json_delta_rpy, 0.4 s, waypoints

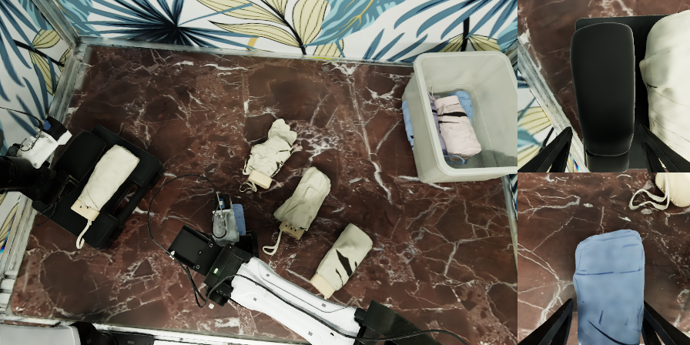R 237 74 22, 39 7 -92, 19 -98 1, 75. L 332 441 102, 30 -12 -95, -43 -90 -2, 79. Camera 149 4 764, 32 3 -95, 9 -100 0

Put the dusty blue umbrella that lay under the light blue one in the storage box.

{"right": {"position": {"x": 0.5, "y": -4.6, "z": -6.1}, "rotation": {"roll": -0.3, "pitch": 0.5, "yaw": 0.3}, "grip": 0.57}, "left": {"position": {"x": -17.1, "y": 5.8, "z": 42.2}, "rotation": {"roll": -0.8, "pitch": 2.2, "yaw": 0.4}, "grip": 1.00}}
